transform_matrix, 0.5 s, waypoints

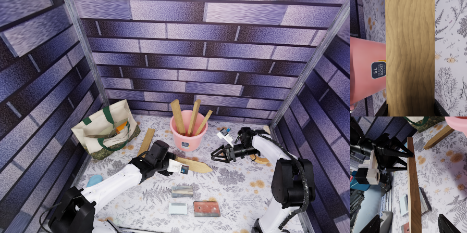R 301 -137 197, -6 95 -32, 68 -19 -71, 65. L 301 46 150, 48 -53 -70, -73 20 -66, 48. Camera -115 51 885, 70 -1 -71, -1 -100 1
right matrix: 0.730 0.681 -0.060 0.301 0.258 -0.194 0.947 -0.137 0.633 -0.707 -0.317 0.197; gripper: 0.065
left matrix: -0.492 -0.726 0.482 0.301 -0.821 0.202 -0.533 0.046 0.289 -0.658 -0.695 0.150; gripper: 0.048

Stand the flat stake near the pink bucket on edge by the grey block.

right matrix: 0.732 0.679 -0.060 0.301 0.252 -0.188 0.949 -0.136 0.633 -0.710 -0.309 0.198
left matrix: -0.513 -0.697 0.501 0.302 -0.807 0.192 -0.559 0.038 0.293 -0.691 -0.661 0.164; gripper: 0.029
